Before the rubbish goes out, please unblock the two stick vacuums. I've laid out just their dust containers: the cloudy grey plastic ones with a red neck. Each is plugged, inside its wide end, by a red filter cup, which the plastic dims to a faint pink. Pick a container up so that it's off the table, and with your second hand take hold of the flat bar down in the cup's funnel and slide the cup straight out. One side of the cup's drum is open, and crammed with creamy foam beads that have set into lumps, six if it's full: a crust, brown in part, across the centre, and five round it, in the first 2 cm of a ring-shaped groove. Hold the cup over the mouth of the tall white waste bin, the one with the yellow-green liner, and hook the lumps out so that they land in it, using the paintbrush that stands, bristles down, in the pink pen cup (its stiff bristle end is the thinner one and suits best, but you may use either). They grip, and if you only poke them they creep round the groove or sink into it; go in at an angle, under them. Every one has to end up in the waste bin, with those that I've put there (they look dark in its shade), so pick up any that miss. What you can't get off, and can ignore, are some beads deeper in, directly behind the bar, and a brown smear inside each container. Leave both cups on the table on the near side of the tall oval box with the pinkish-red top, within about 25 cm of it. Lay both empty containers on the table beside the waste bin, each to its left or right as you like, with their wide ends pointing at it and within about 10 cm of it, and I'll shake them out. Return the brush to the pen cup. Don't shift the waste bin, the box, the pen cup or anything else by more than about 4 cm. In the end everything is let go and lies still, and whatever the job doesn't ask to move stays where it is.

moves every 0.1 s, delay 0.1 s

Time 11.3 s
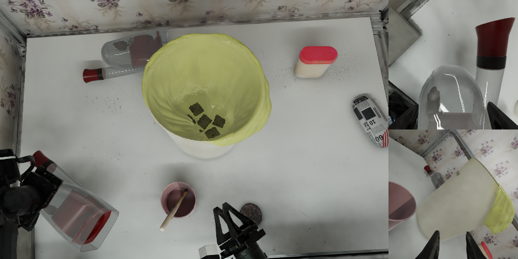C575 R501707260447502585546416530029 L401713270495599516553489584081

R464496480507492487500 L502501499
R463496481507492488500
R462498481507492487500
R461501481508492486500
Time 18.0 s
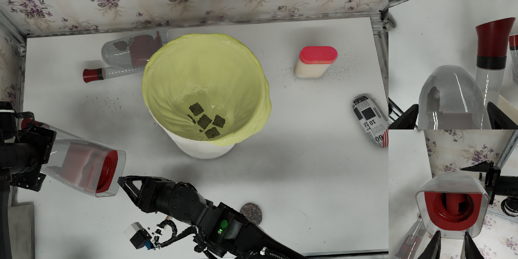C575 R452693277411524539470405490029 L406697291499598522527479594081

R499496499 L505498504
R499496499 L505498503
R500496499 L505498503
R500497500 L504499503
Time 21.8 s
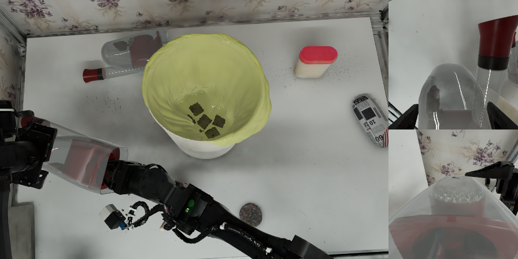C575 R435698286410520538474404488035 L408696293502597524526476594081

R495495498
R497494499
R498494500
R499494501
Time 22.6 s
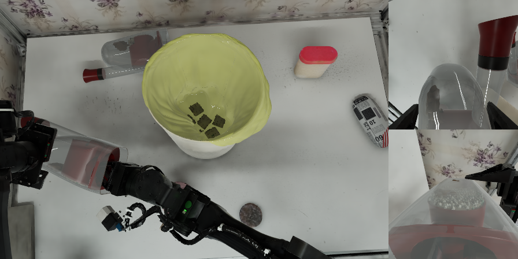C575 R434698286410521538473404488035 L408696293502597524526476594081

R500496500
R500496500
R500496500
R500496500
R500496500
R500496500
R500496500
R500496500
R500496500
R500496500
R500497500
R500497500
R500497500
R500497500
R500497500
R500497500
R500497500
R500497500501500500466
R500497500501500500466
R500500500500500499482
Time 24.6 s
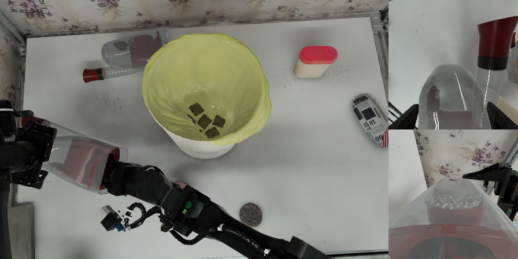C575 R434697286410519538474404488019 L408696293502597524526476594081

R500500500500500499482
R500500500500500499482
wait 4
R501500499
R503500498
R506499497
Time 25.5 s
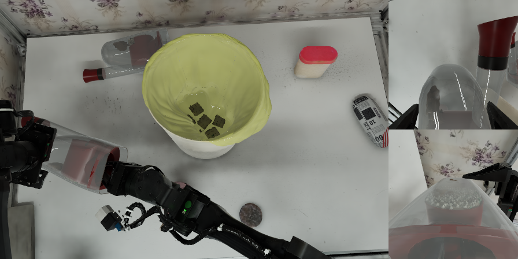C575 R434697286410520538474404488019 L408696293502597524526476594081

R508499495
R513498493
R517497491
R523496489
R526495488 L497500501
R532494485 L494500501500499503490
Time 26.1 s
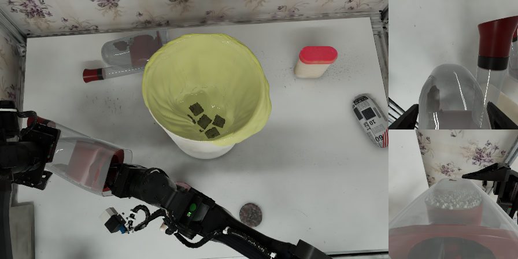C575 R437696284410521539473404489019 L411696292506597523528477593081

R535492483 L488500504501498505490
R540490480 L483499507503497508490
R544488480502498500490 L476499511504495511490
R542489482 L483499510504497508490
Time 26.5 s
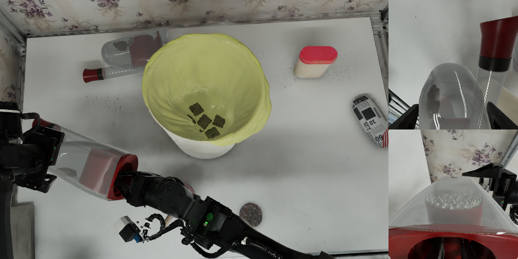C575 R447695279410521539473404489019 L412696291508598521528478594080

R537495485 L494499506502499503490
R531496486 L498499503
R521498489
R518501491 L502499500
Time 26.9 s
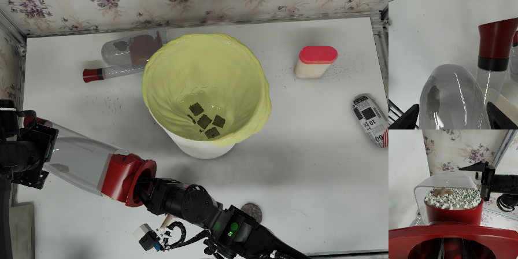C575 R457691276410520539474404488019 L408696292501597523528478594080

R516503491 L503499500
R518505491 L504499498
R518510493 L505498498
R516515494498499497490 L505498498
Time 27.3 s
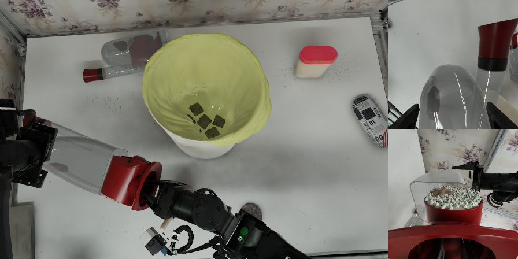C575 R460686274409516539477404486019 L407697293500597523528478594080

R515520495497499496490 L504499498
R515523495496499495490 L504499498
R516524495496499494490 L504499498
R513523496496500494490 L503499498
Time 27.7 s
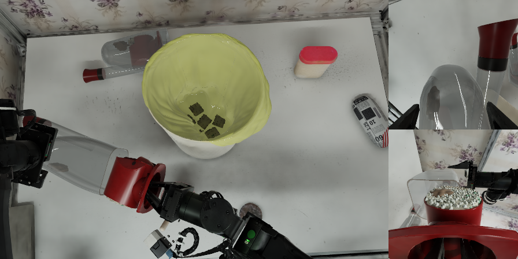C575 R463684273409513539479403485019 L407697293500597523527478594080

R511524497496500494490 L503499498
R509527498495500493490 L502499499
R508529498495500493490
R508529498495500493490
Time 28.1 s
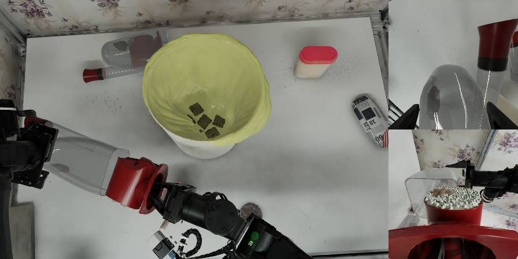C575 R464683272409512539480403484019 L408697292502597522527478594080

R508529499495500493490
R507524499496500494490
R504515500497499496490
R502507499
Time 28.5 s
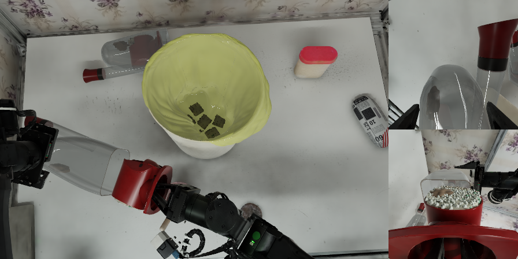C575 R466689272410518539476404487019 L408697292502597522527478594080

R500502499
hold
hold
hold
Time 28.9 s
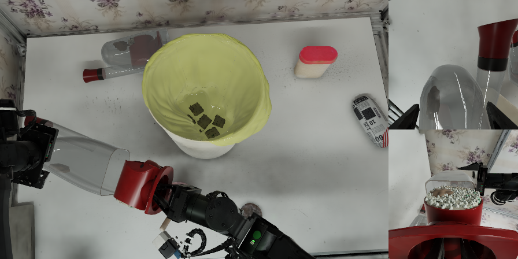C575 R466690272409519538475404488019 L408697292502597522527478594080

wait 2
R512496494499501498490 L491504506501498501490
R524492489497502495490 L483509512501495501490
R530479489497505494490 L487517512501488502490
R529469492497507493490 L494524511500481503490
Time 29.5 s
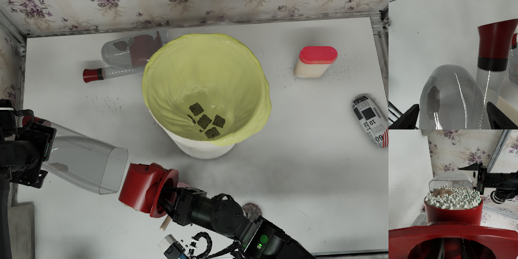C575 R472686269410521538473404489019 L406696294500597525523476594080

R518480498496507493490 L499525508498483503490
R514477502496508492490 L505525504499483504490
R514476503496509492490 L509524503500483504490
R516468502497510492490 L512528500500481505490
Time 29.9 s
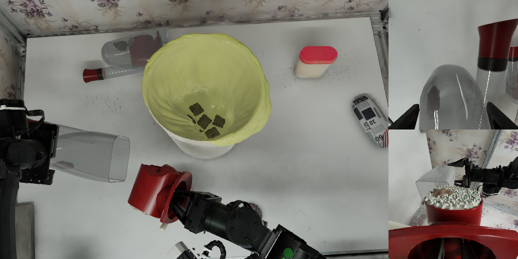C575 R477678268413526541468406492019 L408703294497597522510478597080

R515470501498508495490 L508519500501484504490
R517469503499509494490 L507516499501483505490
R519473504498510492490 L507516498501482505490
R522469507497512491490 L510520495499481506490
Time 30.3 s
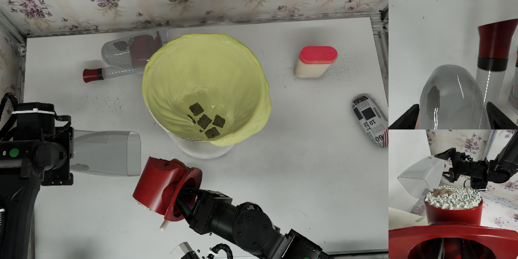C575 R482665269418530548463407495019 L414710293492598519495480598080

R517478507498509493490 L507517495499486505490
R518484514498511493490 L506517497499485505490
R520491521497513491490 L505519499499484506490
R524484528498516490490 L508523499498482507490
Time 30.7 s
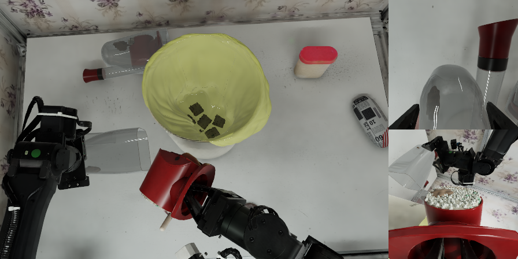C575 R487656270422532554460408497019 L419714292488598517485481597080

R518486522499512493490 L505521499497486506490
R518491525499513493490 L504525507497489506490
R519497531498514492490 L502527513498492506490
R521494539499517491490 L503530518498493506490
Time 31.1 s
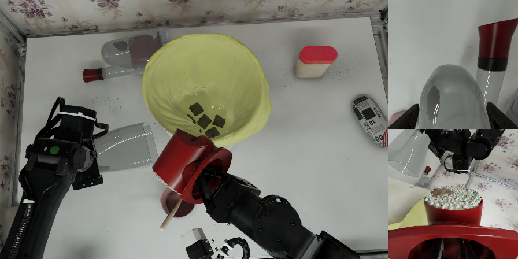C575 R493649276431536563456410503019 L423718292485598515475482595080

R524493542500518492490 L502530515496496506490
R525495541500518491490 L500528510495498506490
R526498541499518491490 L497524506494499506490
R526501541499518491490 L495522504494499506490
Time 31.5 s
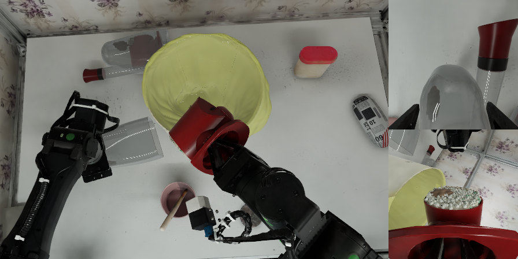C575 R501645290447539575451413511019 L425726296483598510471485595080

R528505541499519491490 L495522502493500505490
R528506540499518491490 L495522502493500505490
R528508541498518492490 L494519501493500505490
R528509541498518492490 L494517501494500505490
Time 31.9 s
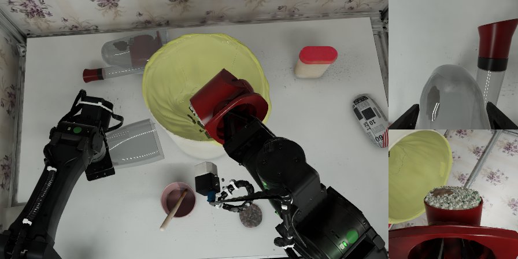C575 R508645301461543581448416519019 L425731297482598505471490595080

R528511540497518492490 L494515500494500505490
R520510528497513494490 L495511500495501504490
R517512525497512495490 L495510500496501504490
R515514523497510496490 L495509499496501504490
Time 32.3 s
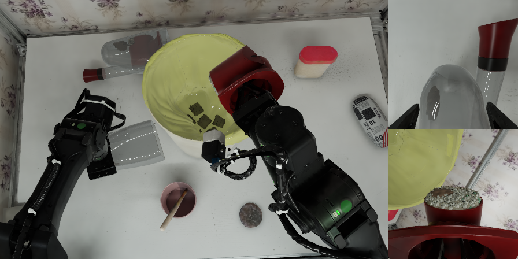C575 R516648312476547585447420529019 L425734297482598502471493595080

R514513525497510497490 L495509499496501504490
R513513524497510498490 L494509498496501504490
R510512521497509498490 L494509498496501504490
R508509516497507499490 L495509498496501504490
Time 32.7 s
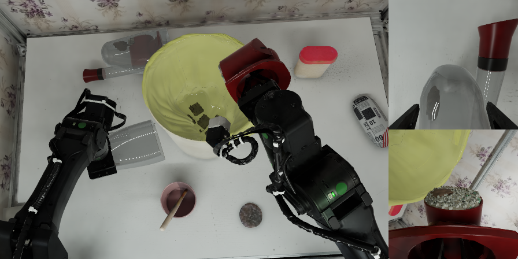C575 R519651317483549585447422534019 L425734297481598501471493595080

R507507514498507499490 L495509498496501504490
R507508513498506499490 L495509498495501504490
R506508513498506499490 L494509498495501504490
R505509513498506499490 L495508498496501504490
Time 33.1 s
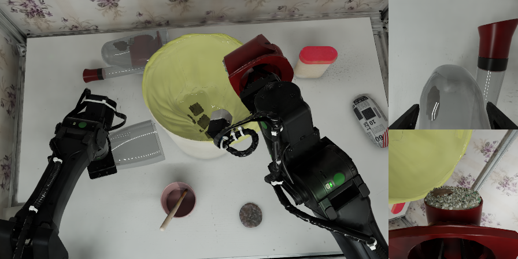C575 R521652320486550585448423537019 L425735297481598501471493595080

R505508514498506499490 L495508497496501504490
R504508512498506499490 L495506496496501504490
R504506510499505500490 L495504497497501503490
R503505508499504500490 L496502497498501503490
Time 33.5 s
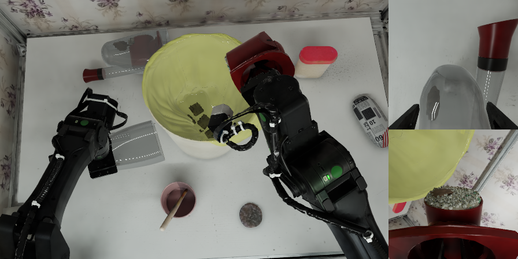C575 R522653322489551585448424539019 L425736298480598499471495595080

R502505507499504500490 L496502497498501503514
R502505506499504499490 L496502497498501503513
R501505506499503500490 L495502497498500503512
R501505505 L498503497
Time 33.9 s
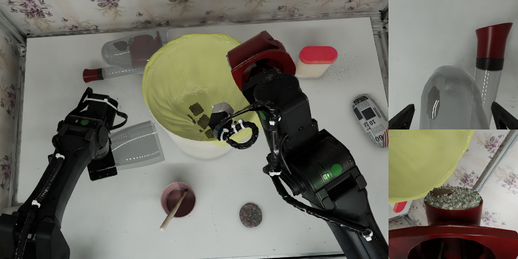C575 R523653322490552585449424540019 L424736297478598499471495596092

R500504504 L500503498
R501501502 L501502498
hold
hold
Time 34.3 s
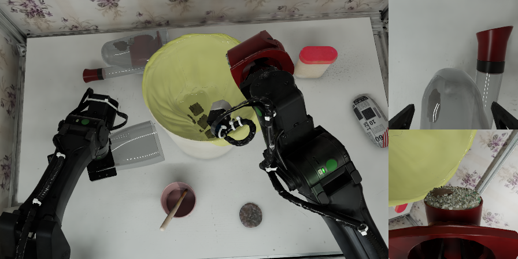C575 R522655324491553585449424542019 L423736297477597498471495596092

hold
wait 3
L501486495498500499500
L500471491496500500500
L505454492498503500495
